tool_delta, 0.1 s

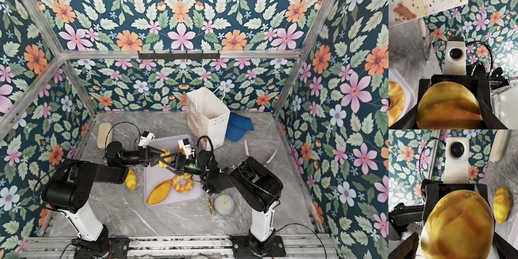R -123 703 402, -99 -5 16, -1 96 27, 90. L -132 698 431, 100 -2 7, 0 -97 -26, 61. Camera 893, 0 77 63, 100 0 0

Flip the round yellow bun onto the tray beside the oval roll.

R499501500500500501495 L500500500500500500494
